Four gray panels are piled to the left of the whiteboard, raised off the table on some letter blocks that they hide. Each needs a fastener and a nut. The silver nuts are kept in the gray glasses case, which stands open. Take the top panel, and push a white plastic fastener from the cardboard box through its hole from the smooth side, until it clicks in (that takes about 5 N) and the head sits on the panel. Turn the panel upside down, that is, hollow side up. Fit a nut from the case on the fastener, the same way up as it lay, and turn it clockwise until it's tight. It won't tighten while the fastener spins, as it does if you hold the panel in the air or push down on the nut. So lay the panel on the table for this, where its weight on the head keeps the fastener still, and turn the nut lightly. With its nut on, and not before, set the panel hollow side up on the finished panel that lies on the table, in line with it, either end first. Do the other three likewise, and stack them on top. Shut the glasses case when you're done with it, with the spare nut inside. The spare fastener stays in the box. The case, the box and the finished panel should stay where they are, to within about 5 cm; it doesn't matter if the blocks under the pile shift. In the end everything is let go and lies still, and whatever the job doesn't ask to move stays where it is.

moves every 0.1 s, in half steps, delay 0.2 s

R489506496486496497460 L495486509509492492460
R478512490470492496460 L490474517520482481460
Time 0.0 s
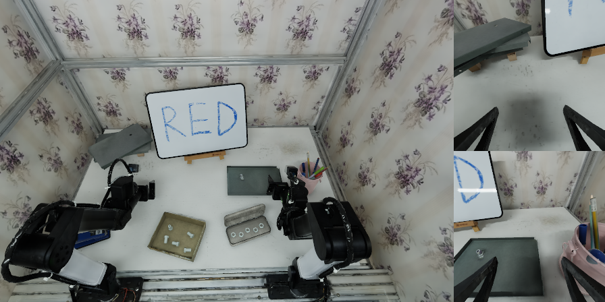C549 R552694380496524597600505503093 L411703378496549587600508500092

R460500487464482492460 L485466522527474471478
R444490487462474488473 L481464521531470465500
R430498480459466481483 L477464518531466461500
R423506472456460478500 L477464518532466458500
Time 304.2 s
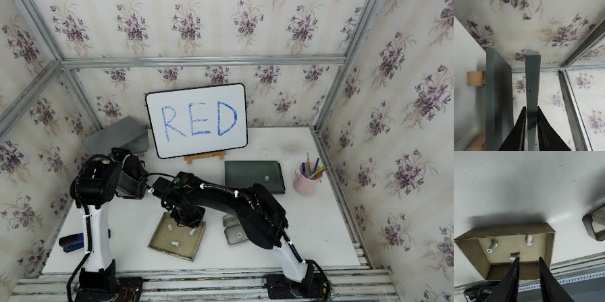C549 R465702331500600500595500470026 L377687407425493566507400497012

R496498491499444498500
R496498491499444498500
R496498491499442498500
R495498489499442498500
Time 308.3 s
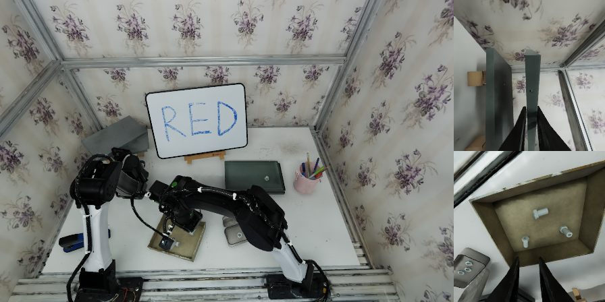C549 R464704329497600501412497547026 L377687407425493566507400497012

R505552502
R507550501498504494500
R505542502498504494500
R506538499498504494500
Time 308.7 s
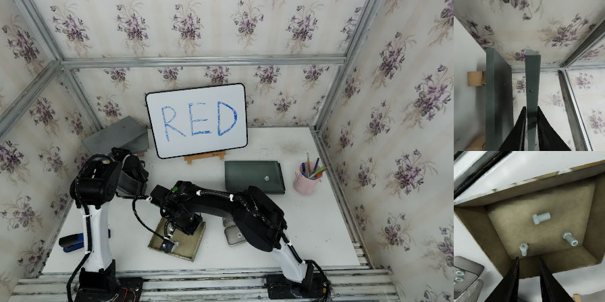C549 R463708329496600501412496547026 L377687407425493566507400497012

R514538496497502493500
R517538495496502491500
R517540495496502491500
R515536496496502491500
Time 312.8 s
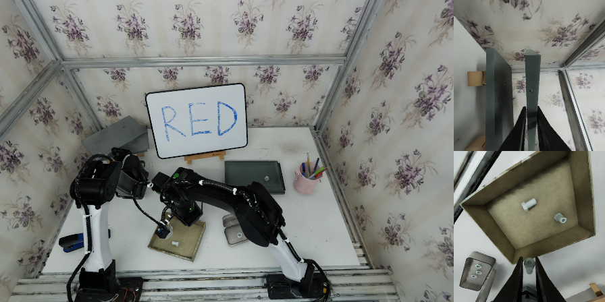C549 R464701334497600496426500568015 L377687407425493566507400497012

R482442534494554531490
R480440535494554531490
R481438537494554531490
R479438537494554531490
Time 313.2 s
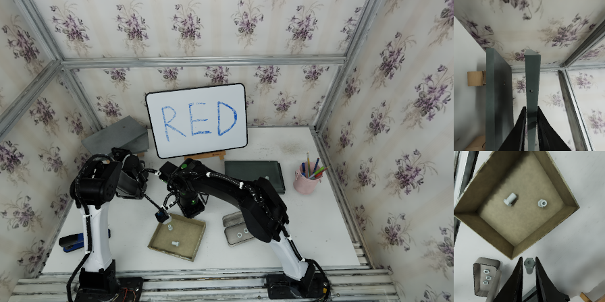C549 R465699338490599494445499583015 L377687407425493566507400497012

R480440535496550530490 L500486474500504500490
R480442530497544528490 L499472448502506499490
R481442528497540528490 L499454426502508499490
R480448519499528524490 L499440446511506500490
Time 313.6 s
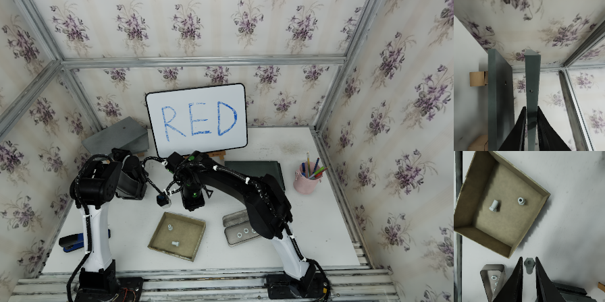C549 R465695345481598495472500596015 L377689405425494566507400499012

R482446523499526524490 L499434446513506499490
R482444525500528526490 L500448439506508499490
R482440529500532526490 L500460419497510499490
R484444524501524523490 L497466442499506498490
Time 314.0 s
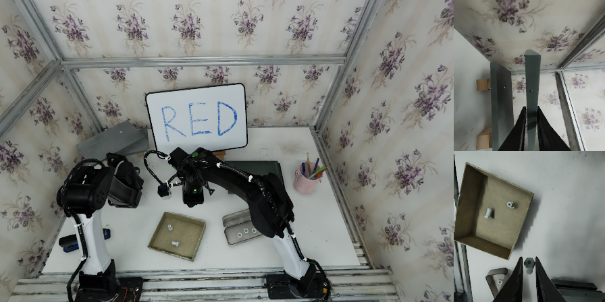C549 R464694348477597496487502599015 L376683395427495568507400500012

R484442529500530526490 L507478445489512496490
R484438533499534529490 L518498440476518495490
R485440530500532526490 L520512441472518495490
R486438532501534528490 L529512440473520492490
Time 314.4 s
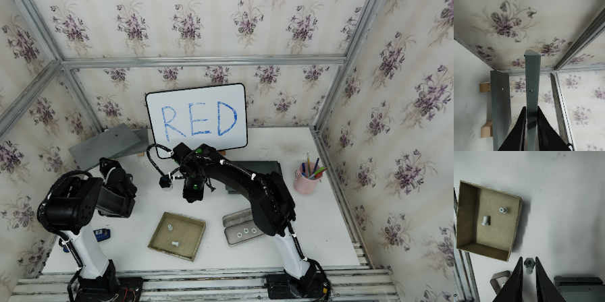C549 R464692351473596497500503600015 L376678386429495570507400500012

R484436533499534529490 L538518442471524488490
R484436533501532528490 L539524438469524489490
R485436537499534529490 L547520436473526488490
R483434538502536530490 L550522435472528486490
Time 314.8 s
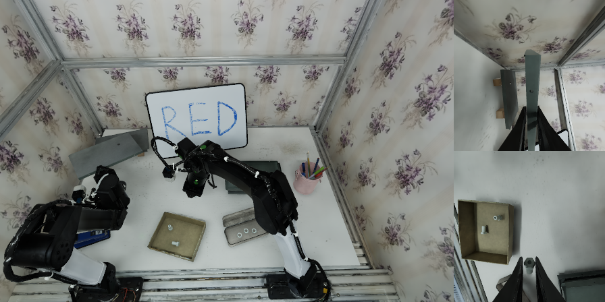C549 R464690355467595500519507598015 L380676373437506577503401511012

R483434536502534530490 L551528432472528486490
R484430539502536530490 L561528439472530486490
R487430540500536530490 L570532446473532488490
R487430540502534530490 L570538455473530488490
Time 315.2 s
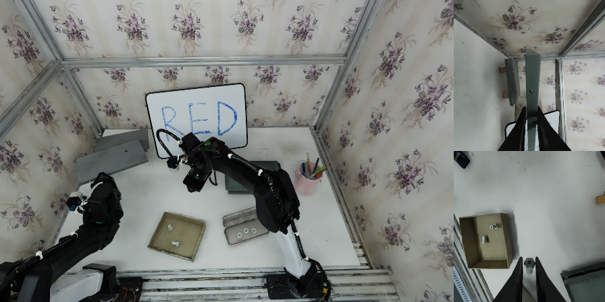C549 R464688360463593503536511593016 L387671363449514585499401515012

R487430540502536530490 L576546470469528489490
R485428541502538530490 L579548486468528492490
R486426539504534529490 L570540496471522493490
R488424542504534531490 L569526503475520491490
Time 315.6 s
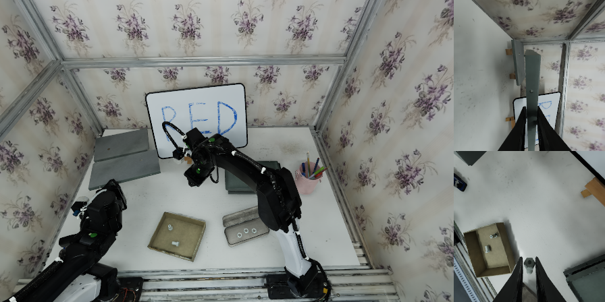C549 R464686365459591507552517584016 L400674357467525591496403525012

R488426544503536532490 L573518508476520491490
R489426541504534531490 L569514509479518492490
R489426540504534529490 L573514512481518491490
R489426535504530529490 L568512512483516492490
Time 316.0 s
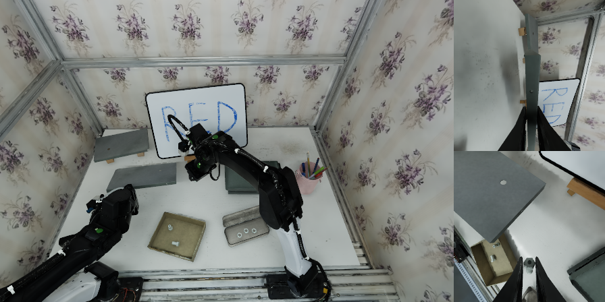C549 R465683370456589511565523572016 L412681358481540590498408540012

R490428533505528526490 L565510514485514491490
R491432530507524525490 L555504511488510492490
R491436524509516522490 L534496509493504494490
R489438520511510519490 L523500508497502497490
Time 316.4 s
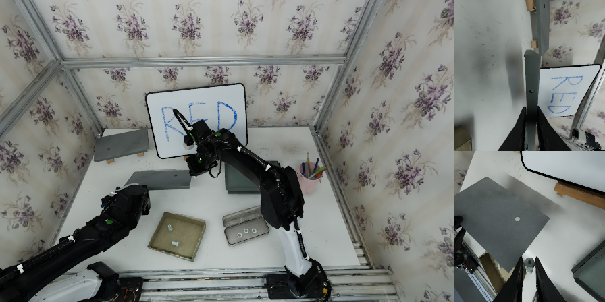C549 R465681373454587515575530560016 L424685359492550586499413550012

R489440515512504519490 L516506506497500499490
R489440515514502518490 L516512506
R490444513513500516490 L517508508499500498490
R490444513513500516490 L515502509
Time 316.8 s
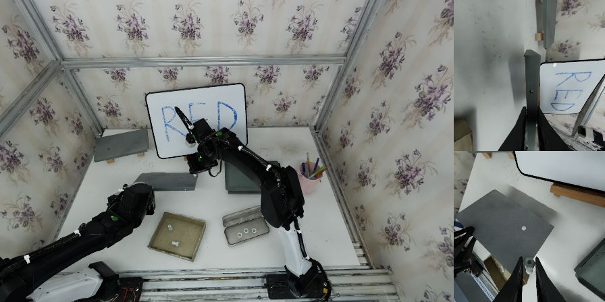C549 R465680375453587516577532555016 L428687359495554584499416554012

R491448510513500514490 L511500511503500497490
R492462508511500511490 L513500510
R495480504507500506490 L513504510502500499490
L509502507
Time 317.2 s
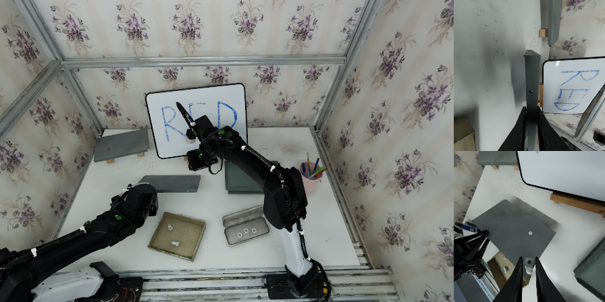C549 R464674376448583520576534556016 L430690360497555583500417555012

R500510500 L505498507
R502512499 L502494506
R501512497 L502492506
R501512497 L502494506
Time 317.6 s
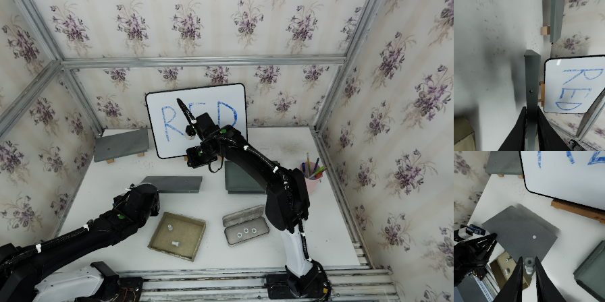C549 R463671377446581523575534557016 L431691360498556583500417556012

R501512497 L502494504
R502512499 L500494504
R502512499 L497494503
R501512497 L495494504
